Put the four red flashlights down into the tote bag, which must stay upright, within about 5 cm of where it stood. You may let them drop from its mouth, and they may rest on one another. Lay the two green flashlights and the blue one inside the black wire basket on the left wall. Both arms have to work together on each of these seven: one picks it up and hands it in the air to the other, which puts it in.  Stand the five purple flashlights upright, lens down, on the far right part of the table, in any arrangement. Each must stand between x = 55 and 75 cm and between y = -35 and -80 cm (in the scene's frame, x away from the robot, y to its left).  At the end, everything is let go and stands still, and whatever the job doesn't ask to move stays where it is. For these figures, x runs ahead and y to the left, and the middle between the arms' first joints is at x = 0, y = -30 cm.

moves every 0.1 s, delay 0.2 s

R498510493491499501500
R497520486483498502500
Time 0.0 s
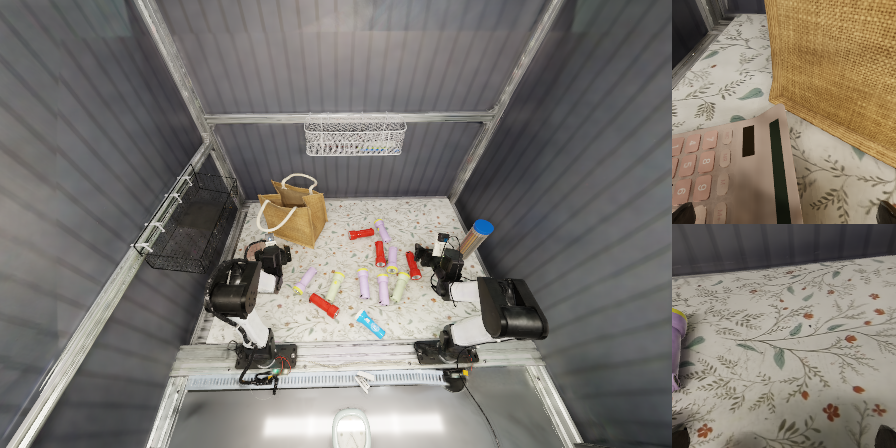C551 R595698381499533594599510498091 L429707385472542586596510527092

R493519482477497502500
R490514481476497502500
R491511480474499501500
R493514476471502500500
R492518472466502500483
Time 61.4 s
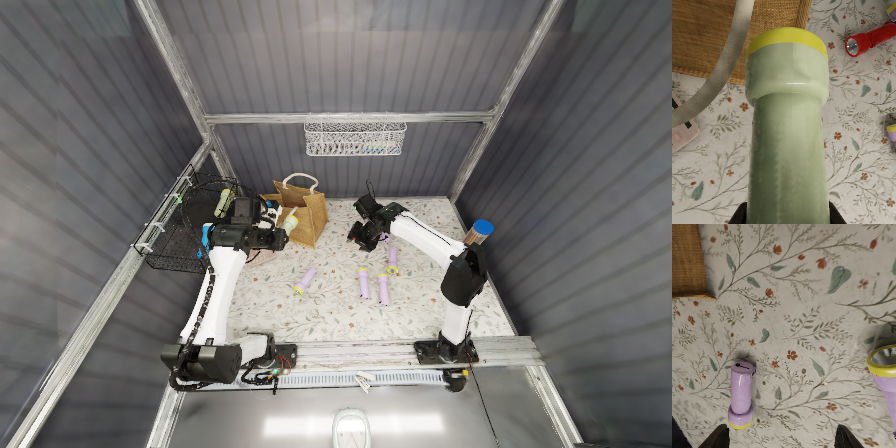C551 R522683372467592518585538464050 L450651361521580556597489478034

R581537503492485475500 L425465512502489524490
R580540502489485475500 L423466512502488524490
R572539499486486478500 L421469510500487524490
R564535496485487480500 L419471509499487524490
R544526496487491487500 L418474508498486524490
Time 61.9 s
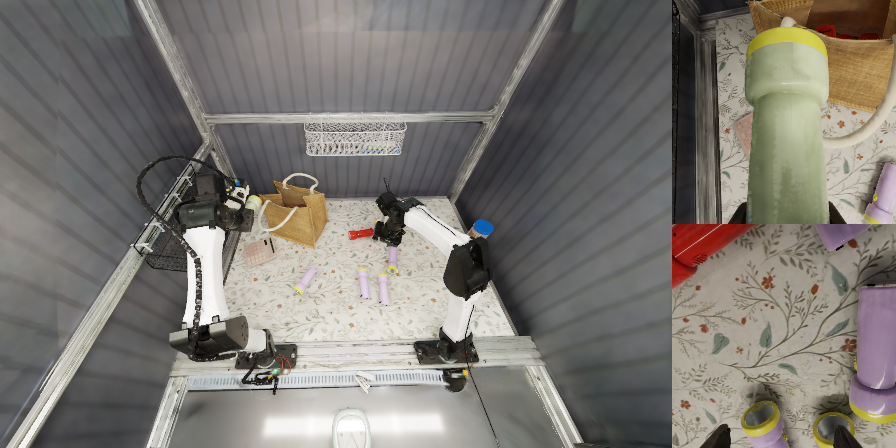C551 R547692379487598514595517473050 L424637368495578562599513492034

R528518498490494492500 L418476507497485524490
R515509498493497496500 L427481505496486521490
R510505495495498497500 L435484504496486519490
R509503491495498497500 L451487505499489513490
R509503491495499497500 L463487507503492507490
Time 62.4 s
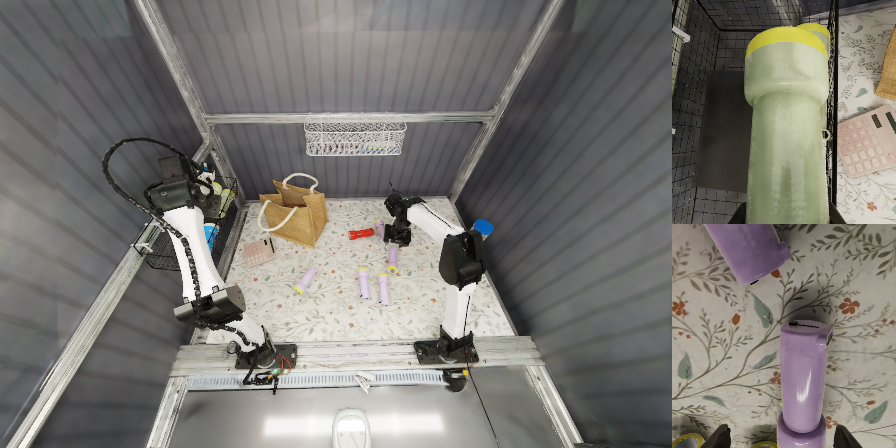C551 R559701382497600505598504479050 L393628374464573558592539509034

R509503491495499497500 L476489505504494504490
R509503490495499497500 L485490502504496503490
R508503492495500498500 L491493501503497503490
R507503494496500498500 L492493500502497503490
R504502496 L491493500502497503490
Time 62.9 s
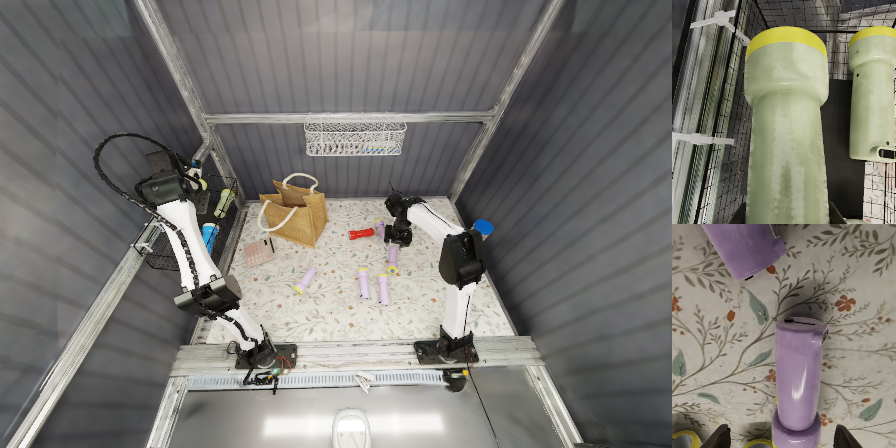C551 R561701380498600503598502480050 L386627376458571556590543513034

R501501498 L491493500502497503490
L492493501502497503490
L493495501502498502490
L495497501
L497500500
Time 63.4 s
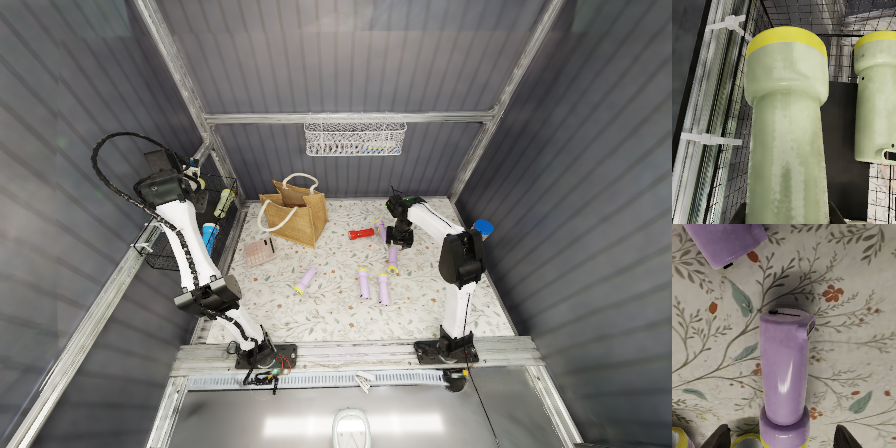C551 R562701379500600500598500480050 L385625376456570557589544515034

hold
hold
hold
hold
hold
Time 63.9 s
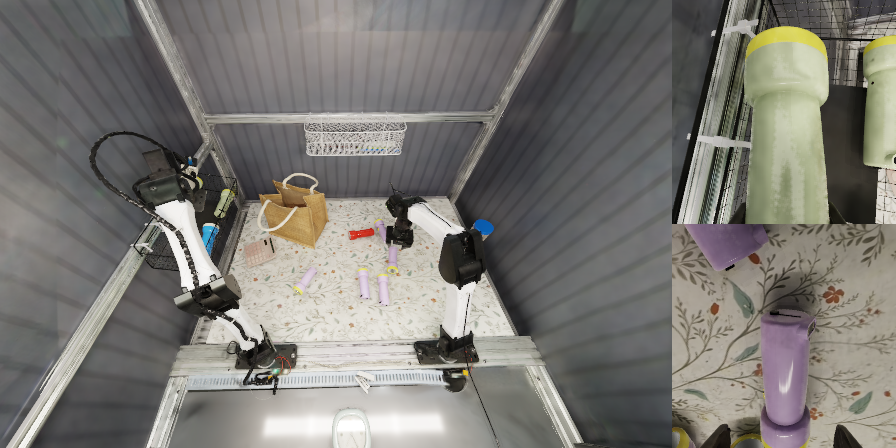C551 R562701379500600500598500480049 L384625376455569557588544516034

R498517509504500502500 L495505507504503504490
R497533517508499503500 L489509515508506507490
R498547513506499502500 L488519512507506506490
R499551507503499502500 L490516508508505506490
R501541504502500501500 L495508505507504504490
R502531501501500501500 L500503503506503503490
R501517501 L502493502506503502490
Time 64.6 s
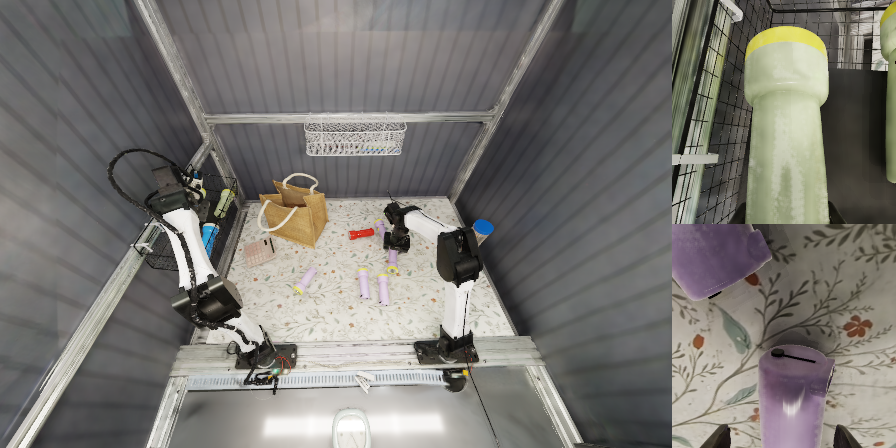C551 R561716381499600502598501481050 L379640378455570556588546513034

R502510500500500501500 L504491500504503501490
R502506498500500500470 L505489497503502500515
R502505496499500500470 L506490496503501500515
R502505495498500500485 L506490495502500500511
R502506495498501500484 L506491494
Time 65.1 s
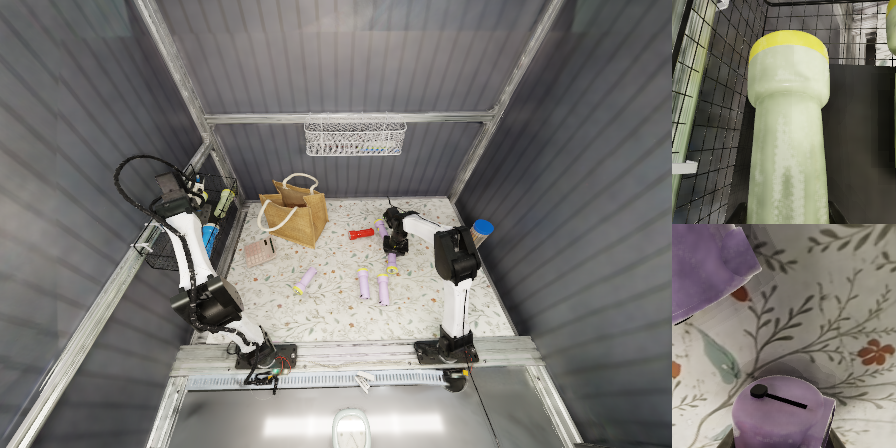C551 R561719381499600503598502481036 L378642379454568557587547513048

R502489492497500500484 L513490486497499497500
R502472489496500500490 L519488479493497494500
R495459506511496509490 L521475477494496494500
R488451526528493519490 L519470480495495494500
R491448534540491523490 L529473488501500487500
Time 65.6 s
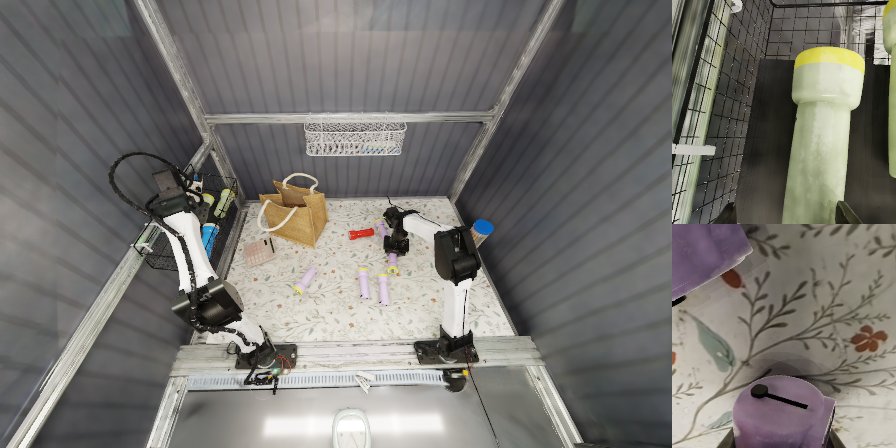C551 R562716380499600501598501481036 L380634376453568557587547515048

R495446540546490524490 L540478494506506480500
R499449546548490521490 L550483491514510475500
R501450550549489518490 L556483488522513471500
R503448555550488515490 L559495479521512469500
R505443557552488512490 L558494473521511469500
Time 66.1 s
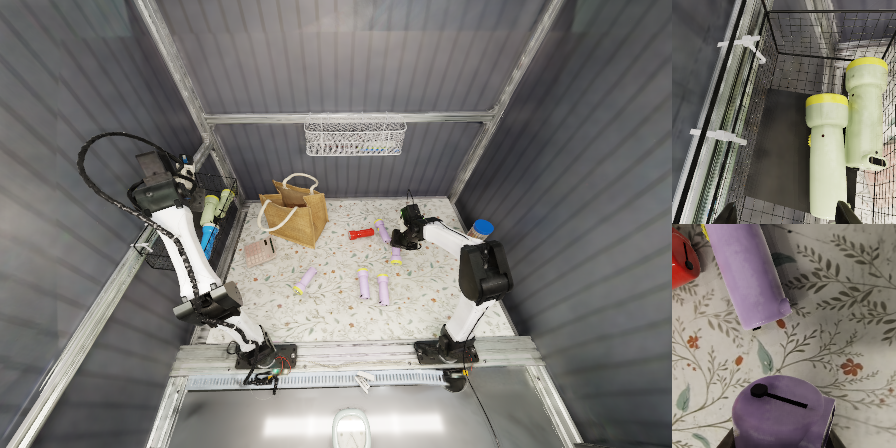C551 R565704389477588541596528495036 L391622374467566567594530517048

R506441559552488509490 L552497475517509475500
R506440558552488507490 L545504479513508479500
R506439558552488504490 L537511482505506488500
R507444557550488502490 L530515482499505494500
R508452554548489499490 L520509488498503498500
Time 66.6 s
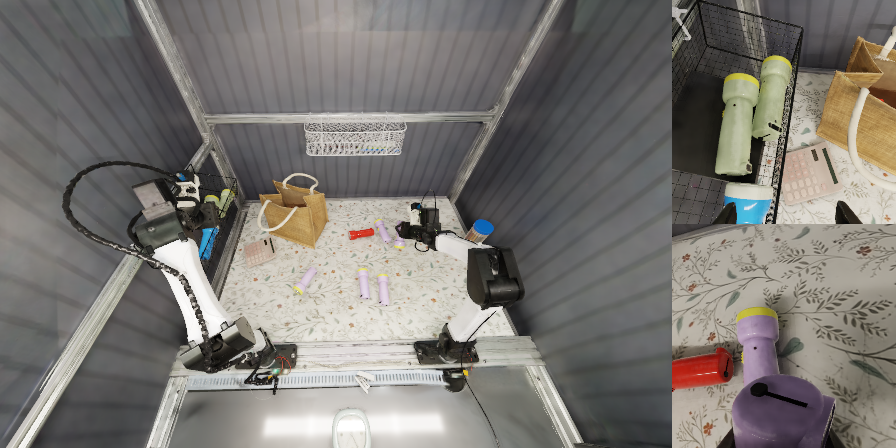C551 R571695405466560572593533515036 L406623363487559580599502514048

R508452551548490497490 L514506493498503498500
R508450551550491495490 L508505496498502498500
R509445551552491493490 L506506497498501498500
R508451543549493492490 L506506497498501498500
R507459534545494492490 L506506497497501498500
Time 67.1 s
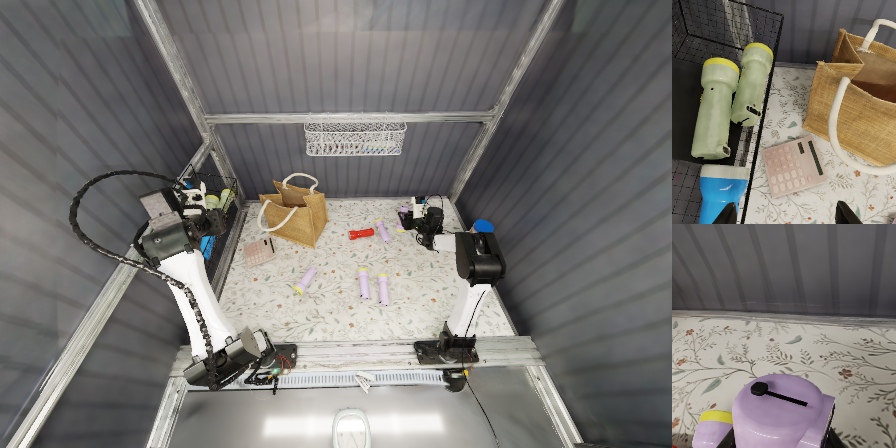C551 R576693426461527588592521534036 L410624359490558580599501512048

R504475522532496495490 L506503497
R502489515521498499490 L504502497
R500486506515499500490 L502501497
R499479501513499500490 L501499498
R499473499512499500490 L501498499
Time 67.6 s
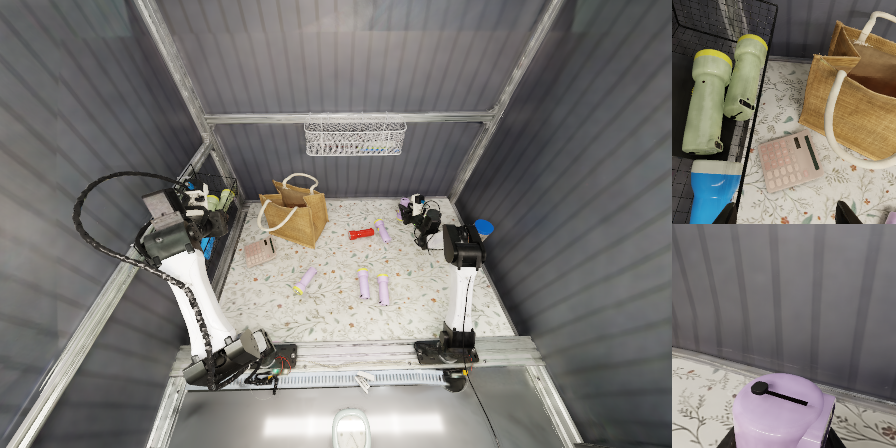C551 R580696440460502591591505540036 L412626359491561579599499511048

R499471499512498500490 L501498499
R499473499511498500490 L500497500
R499474499510498500490 L500497500
R499477498509499500490 L500497500
R499482498507499500490 L500498500
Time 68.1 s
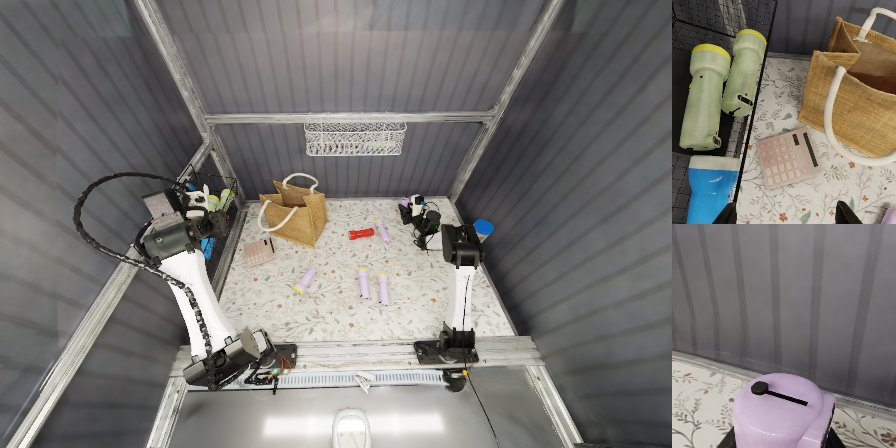C551 R580694440460498591591503540036 L412626359492561579599499512048

R500486498505499500490
R500491499
R500494499
R501496500
R500497500
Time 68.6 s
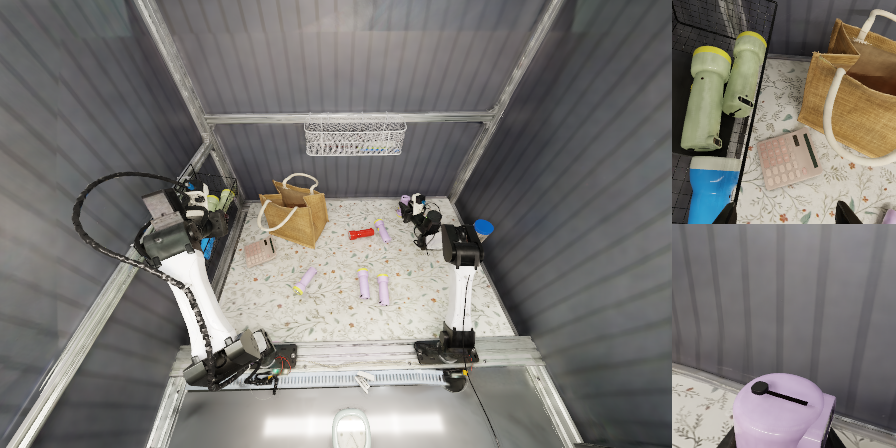C551 R580691439458493591591500542036 L412626359491561579599499512048

R500497500
R501497500
R501497500
R500497500
R500497500
R500498500
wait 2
R500502500
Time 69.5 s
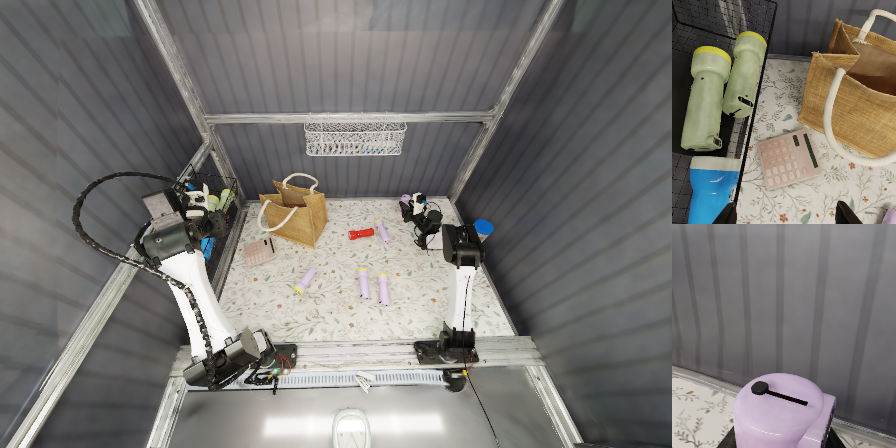C551 R580689439458492591591500542036 L412626359491561579599499512048

R500502500
hold
hold
hold
hold
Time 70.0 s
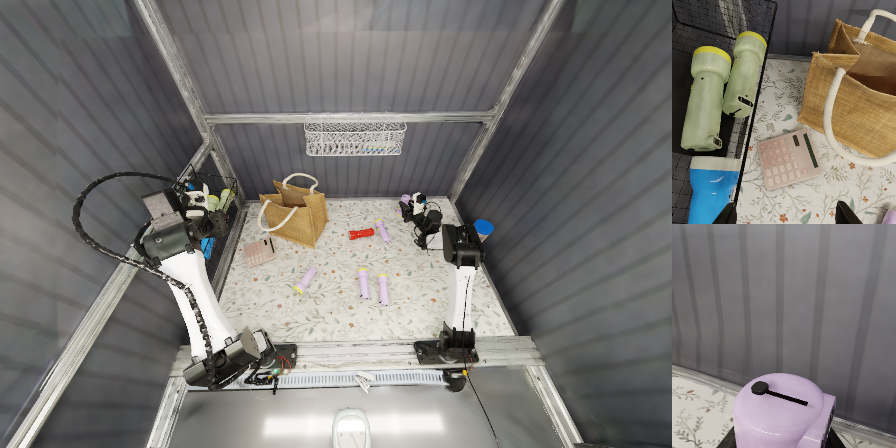C551 R580690439458493591591500542036 L412626359491561579599499512048

R499509500502501500490
R499517500504501500490
R498525500503501500490
R498536501
R499536501
R500528501498501500490
R500518501498500500522
R500516500499500500522
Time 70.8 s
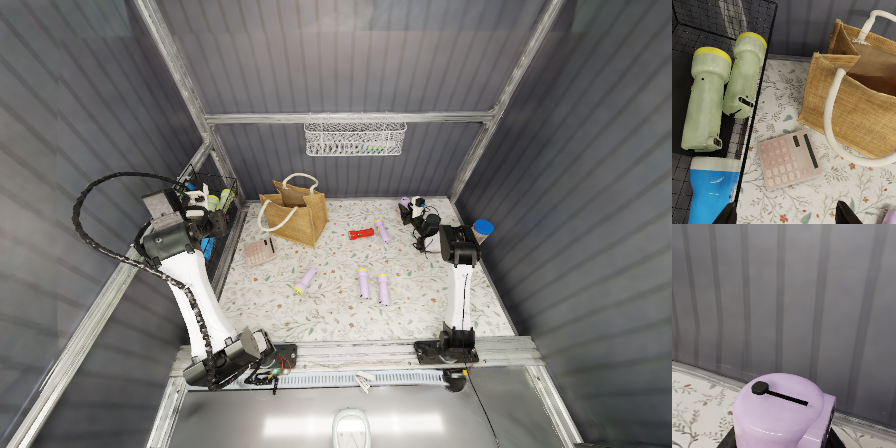C551 R580694439458491590591499542036 L412626359491561579599499512048

R499516500498500500517
R499517499
R504518486497498499500
R508516472497496497500
R509528459487497488500
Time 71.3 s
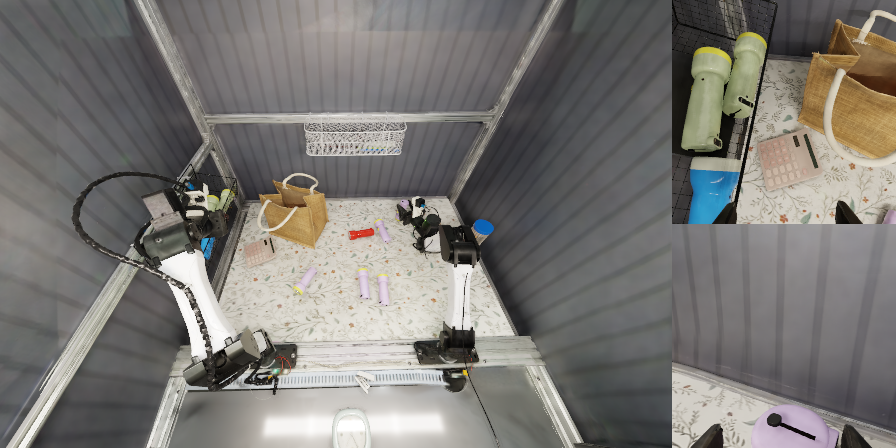C551 R580694439458489590591499542057 L412626359491561579599499512048

R507530455480498478500
R492525462478500470500
R480527470476500466500
R470536474475498465500
R463546473472495465500
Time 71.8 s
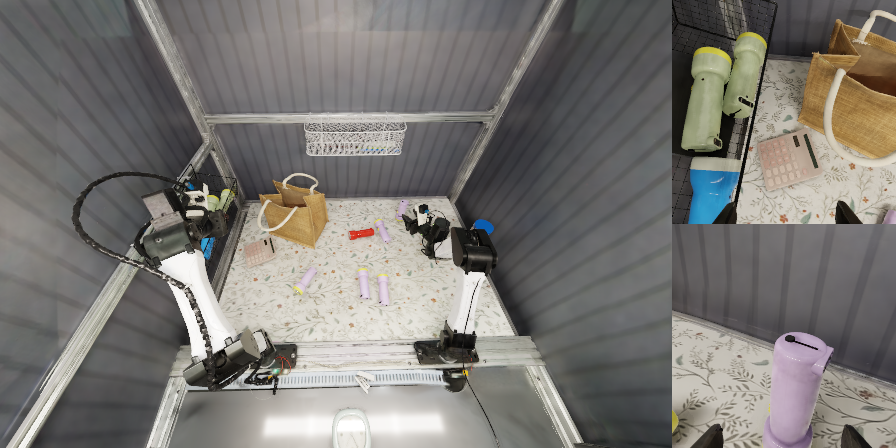C551 R582694425460513591590486542057 L412626359491561579599499512048

R463550470471492464496
R466546471472490464500
R466536473475487463494
R465529473477485463500
R465529471477482462500
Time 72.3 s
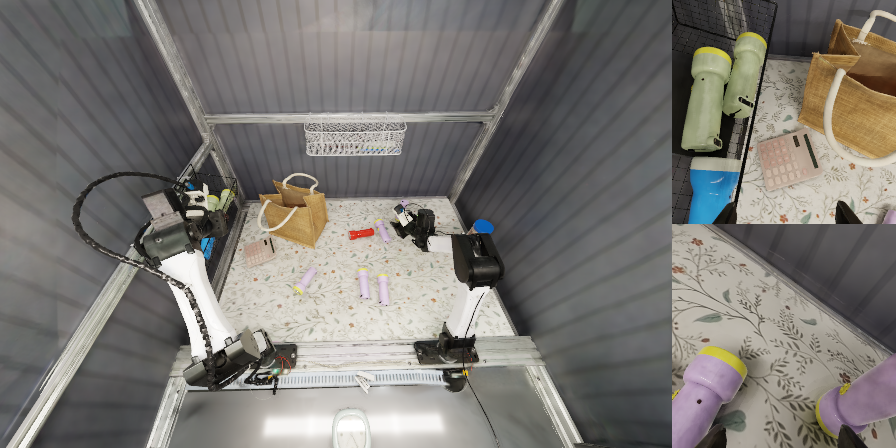C551 R567699418463546581577467555053 L412626359491561579599499512048

R466530469476480461500
R469529467476478461500
R471531466475476461500
R474538465473474460500
R477543463471473459500
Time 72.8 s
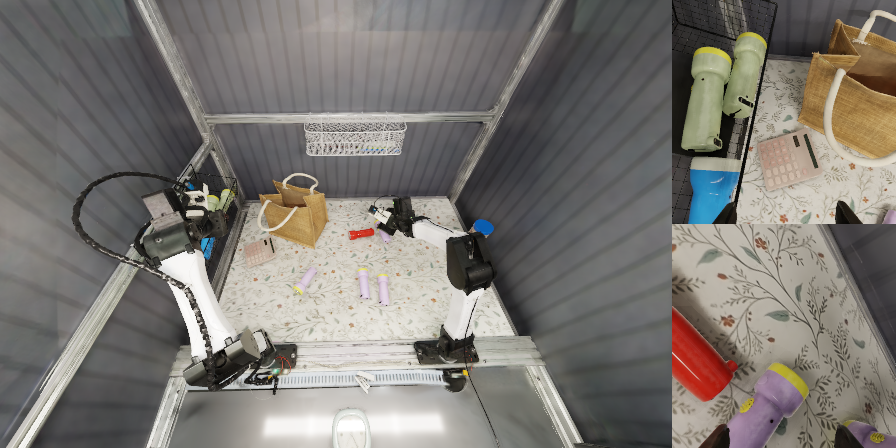C551 R547694413471572563541450576050 L412626359491561579599499512048

R481541464472473461500
R485536465474473464500
R491533470477476469500
R495531475480479473500
R495530483484486482500
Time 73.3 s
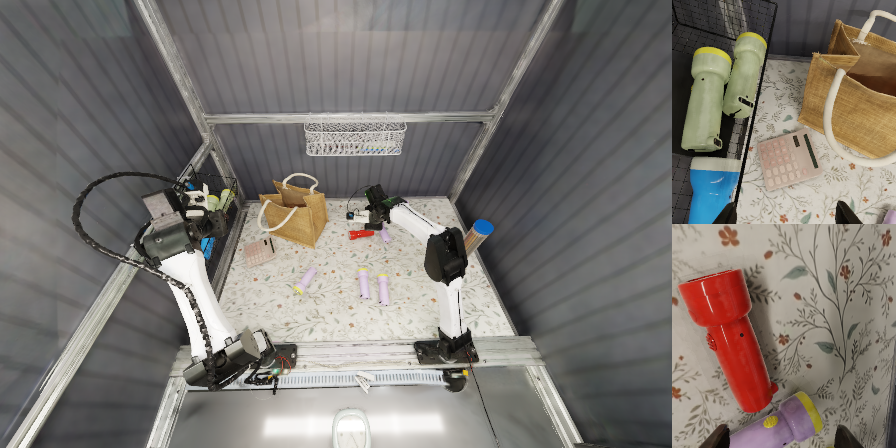C551 R533695409485589542498457590050 L412626359491561579599499512048

R492528490488491489500
R495529490490494493500
R498530489490496494500
R501531487490496493500
R501531489491497493500
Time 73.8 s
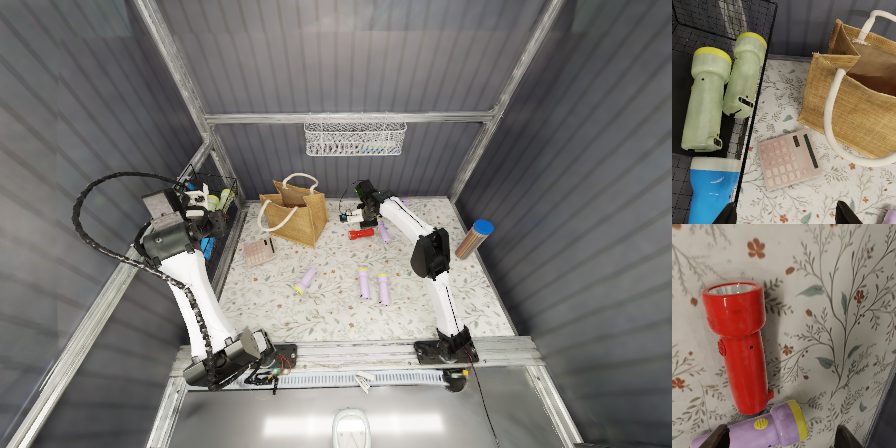C551 R529693410489592538487461591050 L412626359491561579599499512048

R500531490491497494500
R500531490492497494500
R500528490492497495500
R501518492495498496500
R502508495497499498500
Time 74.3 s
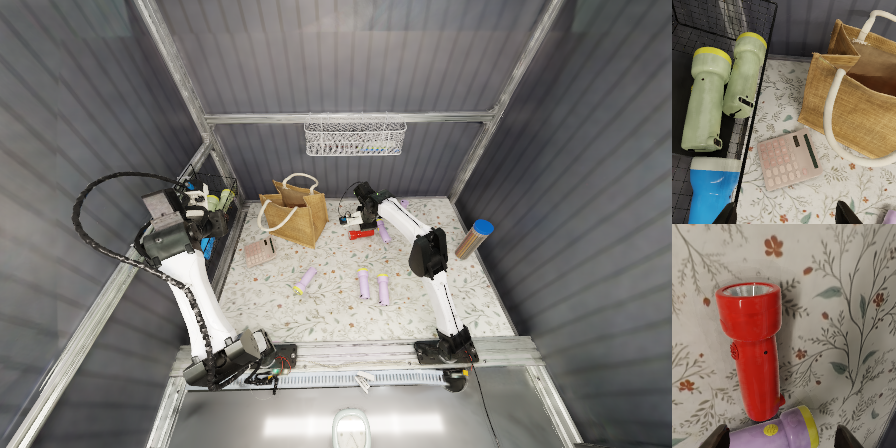C551 R529699408492594532483467593050 L412626359491561579599499512048

R502503498
R501502499
hold
hold
hold
hold
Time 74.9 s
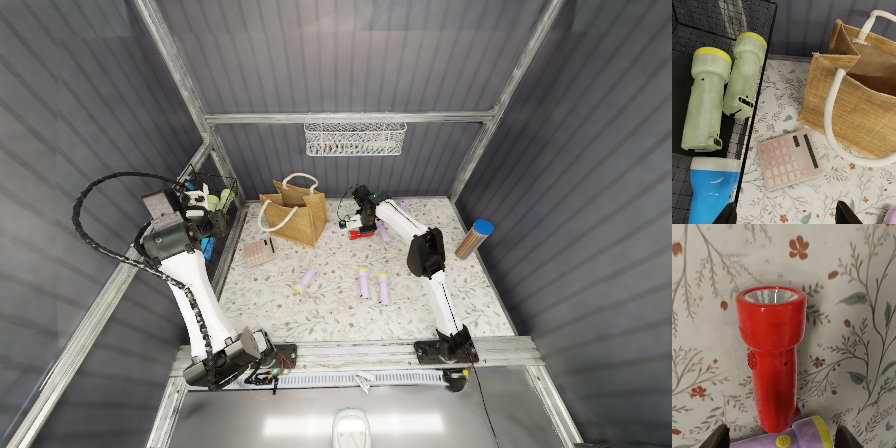C551 R529701406493595530482469593050 L412626359491561579599499512048

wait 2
R497513510503500501500 L501492507505501514500
R492527520506499502500 L501484513509502529500
R493539521505499502500 L515490516512507540500
R496545520504499501500 L522498517514508546500
R498538514502499500500 L532511514513510547500
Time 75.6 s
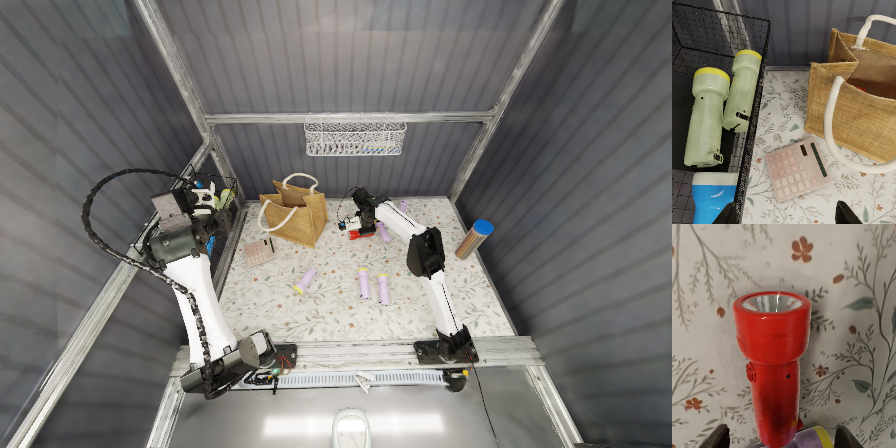C551 R529706408492595530481469593050 L416624361487555583599513507048

R498528511 L536515512513509548500
R498513510503499501500 L539517507513509547507
R500504507 L540519502513508546507
R500502505501500501469 L539521496513507544508
R501503502500501500470 L540522492513506543500
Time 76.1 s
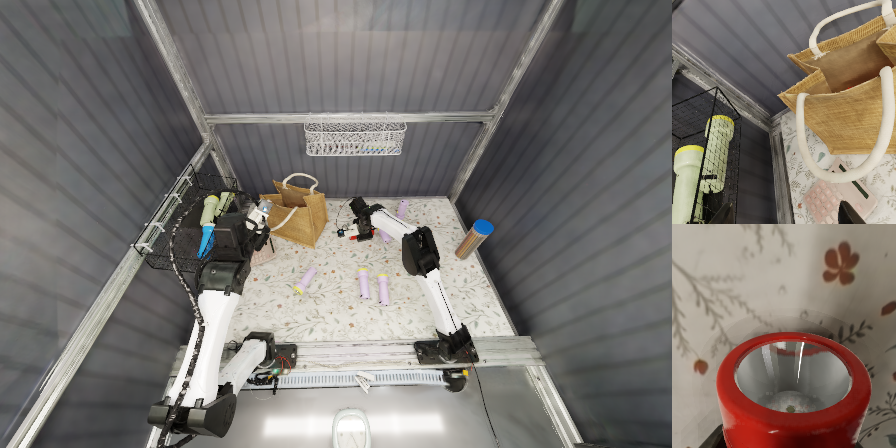C551 R527719410492595530479469593050 L441635363487532594572568487054

R501503502500501500485 L540523487512506541505
R501503501500501500485 L541524483512506540500
R502488491496503500485 L541526479512506539500
R504473481492504500490 L542529476511507539500
R494458476487517513490 L541530473510508539500
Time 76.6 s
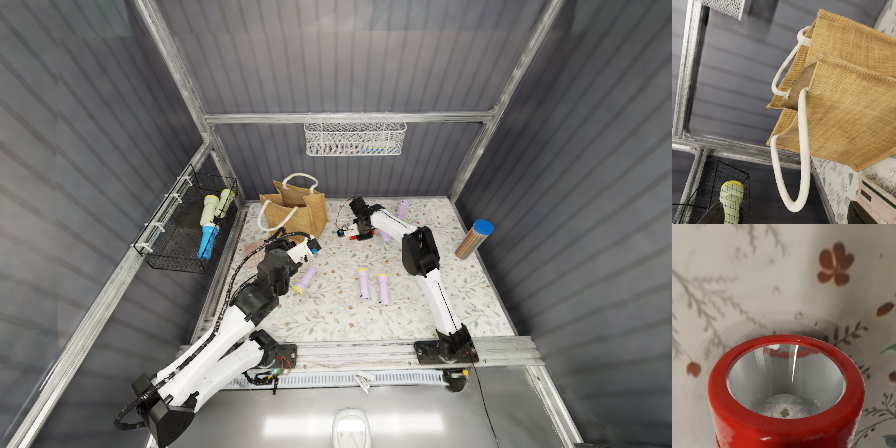C551 R527719410493595530479469593035 L465650355499515599525596486061

R482444477485529528490 L541529471510509538500
R464441469482536535490 L536527474510509534500
R451437460480538538490 L531528477508508531500
R446434454478538535490 L524525485504506520500
R444436448475537533490 L521525492501504512500
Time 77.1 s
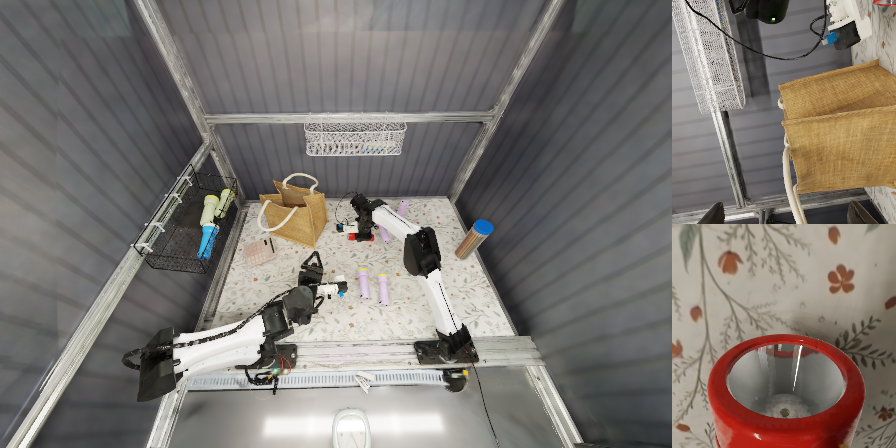C551 R524712401483597516507485599035 L485662343516507599480598496061

R443439443471534530490 L511516497500502504500
R447442441468533528490 L503512499
R451441443465532525490 L497507500
R453439443463531523490 L497506500
R455435445462529521490 L497507500
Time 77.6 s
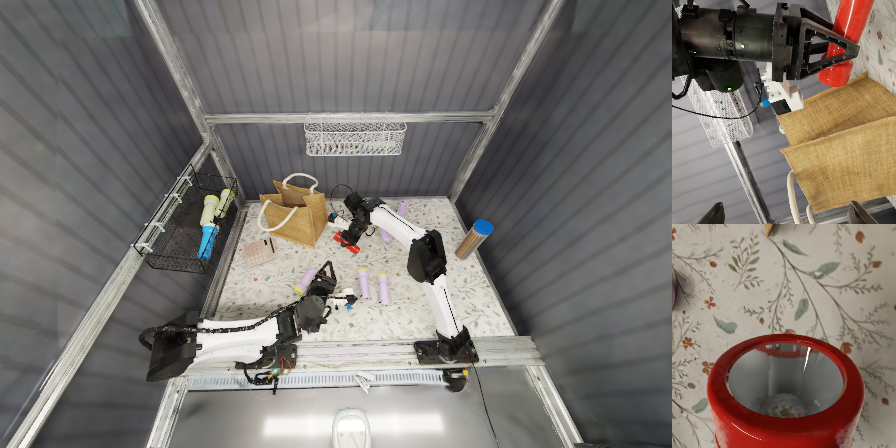C551 R504696380455589497549528583035 L492668340521507598467594500061

R457432445461527519490 L497508500
R464435451463522517490 L497507500
R470438458466519515490 L498505500
R478447475478513513490 L499503500
R483453489489508512490
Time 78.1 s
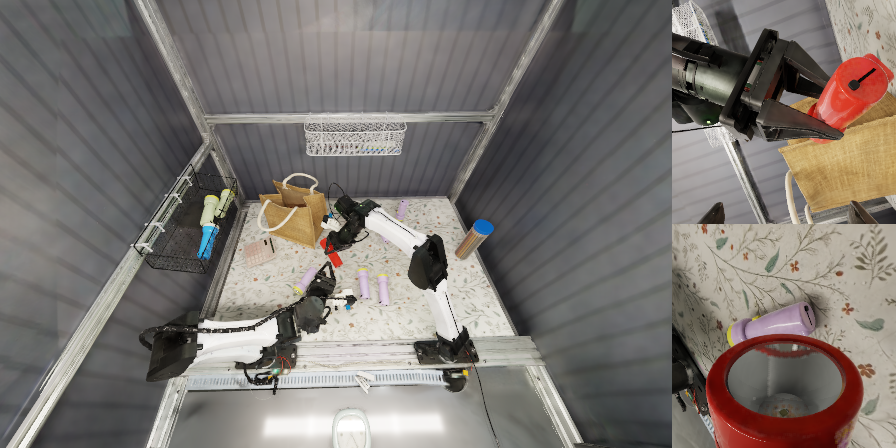C551 R490684362439576477564564543035 L491670340521508598466594500061

R488457496497504510490
R491461498501502510490
R493465497502501509490
R494469496501500508490
R494470496502499509490
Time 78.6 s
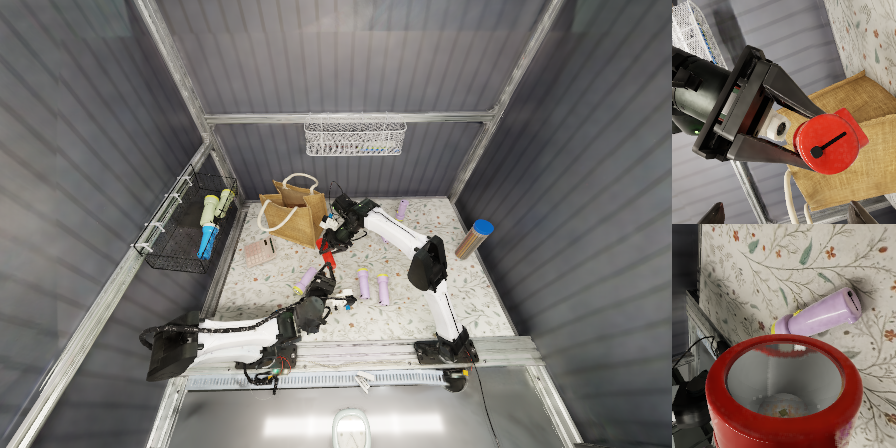C551 R487680360435572474565570530035 L491670340520508598466594500061

R494469496502499509490
R494471497503499508490
R495476498503499506490
R496485499502499504490
R498496501
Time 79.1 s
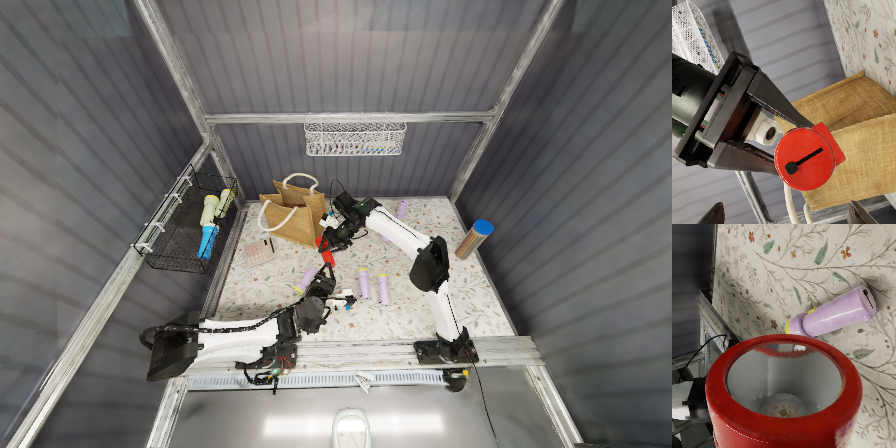C551 R486673359431568475561573531035 L491670340520508598466594500061

R500504501
R501505501
R501506502
R501505501
R501506502
R501505501
R501505501
R501505501
R501505501
R500504501 L508494515501503500500
R500502500 L517488530503507499500
R500502500 L517489537503505499500
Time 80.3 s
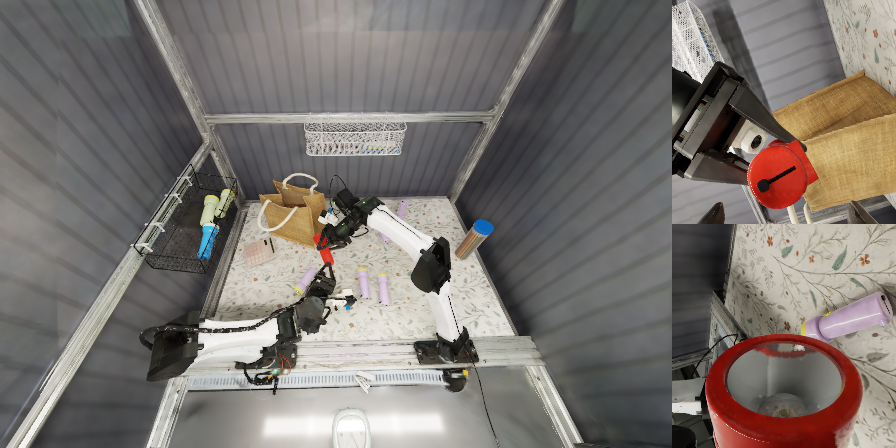C551 R486671359430566475559574532035 L491670341520508598466594500061

L518486533503505497500
L514485519503505496500
L510487509503504497500
R500502501 L507487503502503496460
R500503501 L506490503501502497460
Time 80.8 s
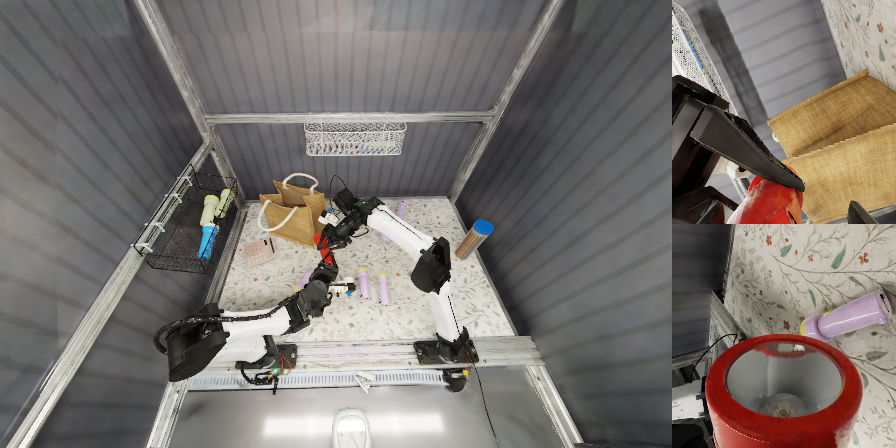C551 R486671359430567475559574532035 L493672352519509598462593499061

L504494503500501498477
L503495503500501498481
R500501500500500500521 L503495503500500498481
R501500500500500500521 L502496503500500498481
R502500500500500500516 L502495502
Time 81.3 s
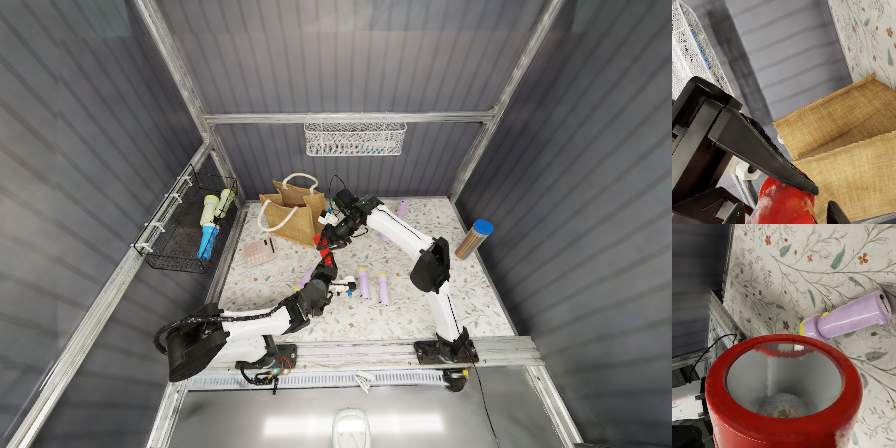C551 R486671359430567475559574532040 L493671352520508598464593500039

L502494502
R516494498498498499500 L502493502
R530487496496496497500 L502493502
R546492512504501487500 L494494502496492487490
R556502528513505477500 L486496502492485476490
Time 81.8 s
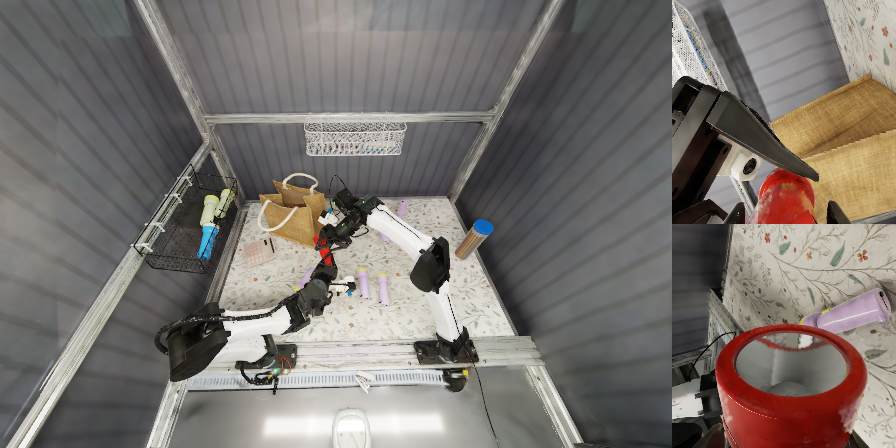C551 R487671358431567474559574532055 L493672352520509598463593499039

R561521537516507472500 L480483511491480466490
R563535542516507471500 L474471518492477461490
R564542549516508474500 L475459528494478459490
R563544557517508477500 L475456533495478458490
R564544556516507477494 L478459537496481459490
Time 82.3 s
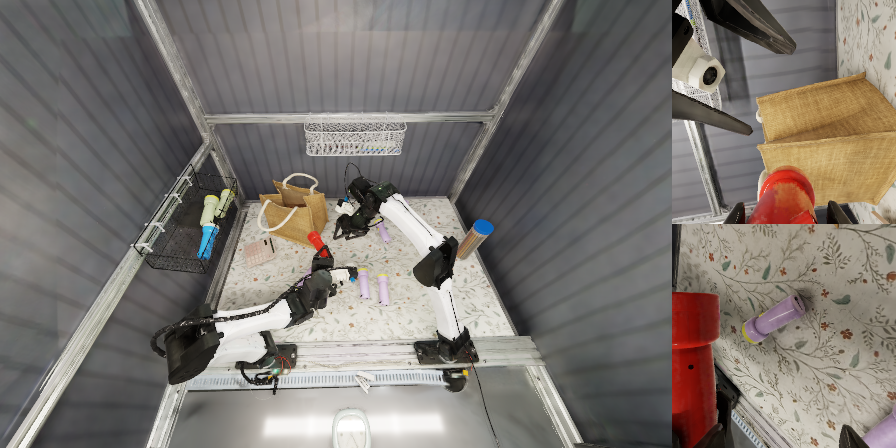C551 R508671372446584492577553537055 L488663359504513599502599487039

R563540555516506478494 L482465539497483459490
R564541551515506478500 L482472543498484460490
R566544549513506477500 L482475545500484459490
R567543547511507477500 L479477547503482459490
R567539547511507477500 L477478548505480458490
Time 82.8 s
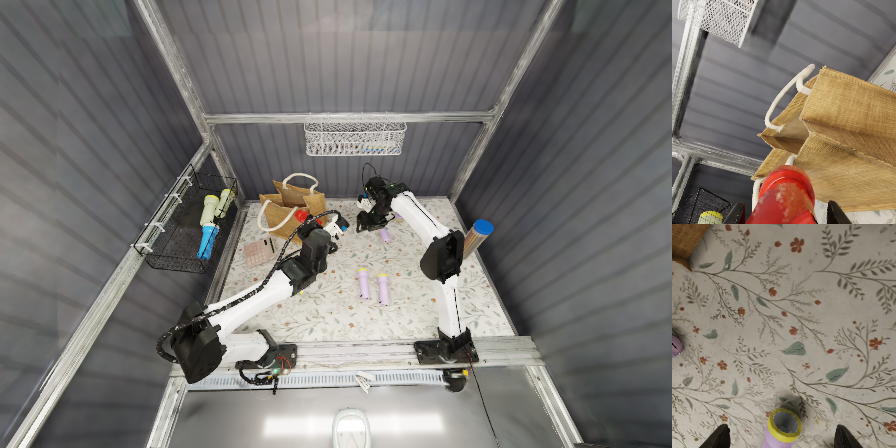C551 R532686392468594510590527534050 L479643377484516597555583495039

R561535540510506479500 L473483548508477458490
R555532533508506480500 L469487548511475459490
R540527519504505486500 L466494544514473461490
R528522509500505491500 L464498541516471463490
R517516502498504494500 L469502534515473467490
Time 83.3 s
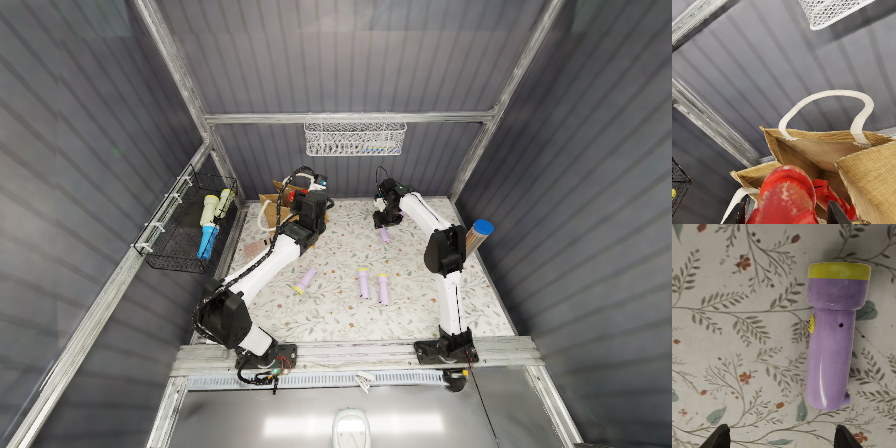C551 R552698406489597521596505527050 L468635399464519591586544525039

R512512500498503495500 L475504528515476471490
R509509499499502496500 L487503520512484479490
R508506499499502496500 L496501516509491486490
R508506499500502496500 L500501508505495493490
R508506499500502496500 L499499503503497497490
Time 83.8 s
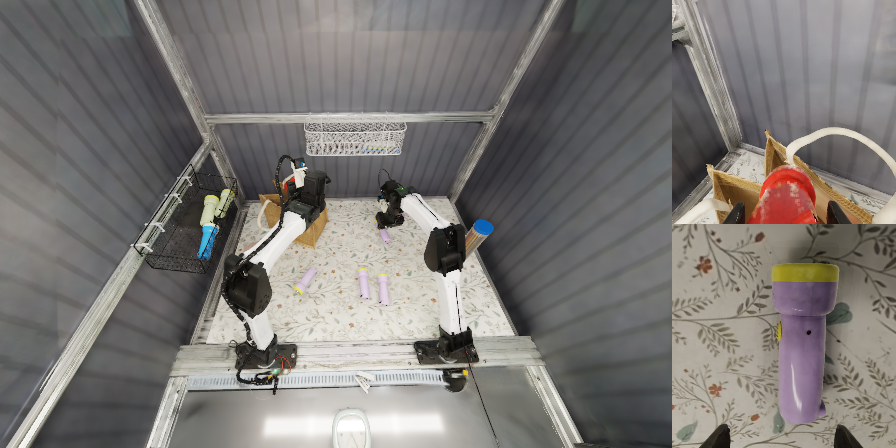C551 R554700406491597520597504526050 L460635412449520584586507551039

R508506499499502497500 L497500500501497499490
R506502500 L497500499
R504500501 L497500499
L497500499
L498500500
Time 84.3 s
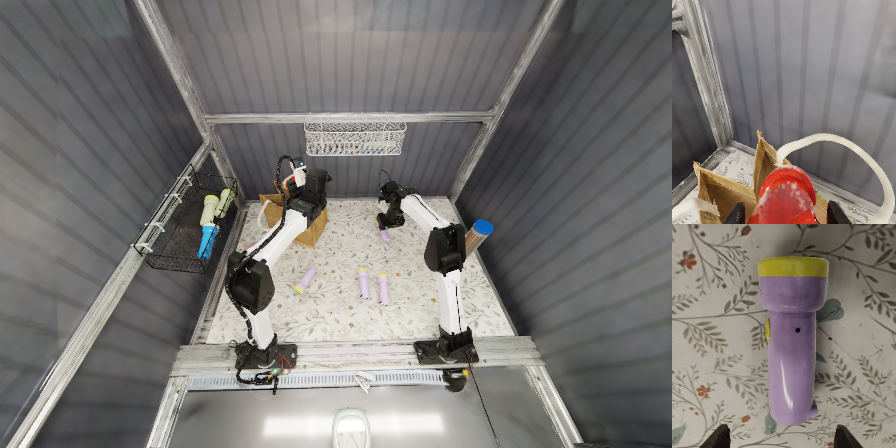C551 R556702406494598520597501525050 L461635413449520584585502552039

hold
hold
L500502500
hold
hold
